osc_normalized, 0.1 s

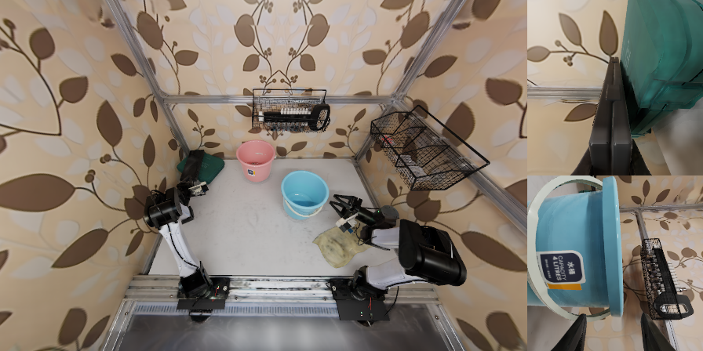R 310 -247 176, 57 82 2, 4 -5 100, 47. L 506 488 78, 100 6 -2, -2 -3 -100, 23. Camera -55 64 798, 63 1 -78, 1 -100 0

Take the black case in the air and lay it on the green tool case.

[0.000, 0.000, 0.003, -0.003, -0.004, -0.003, 0.01, 0.000, 0.000, 0.000, 0.000, 0.000, 0.000, 1.00]
